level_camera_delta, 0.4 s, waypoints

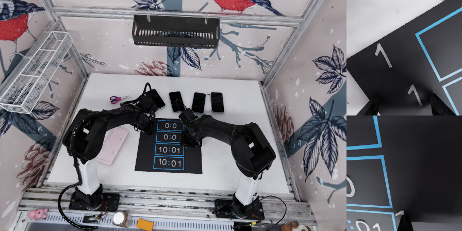R 90 855 390, -15 99 7, 98 16 -12, 0. L -116 856 483, 13 96 23, 86 0 -51, 64. Camera 872, 2 83 55, 100 -2 0

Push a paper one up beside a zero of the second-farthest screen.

R480506527501492500500 L492524484492500505501
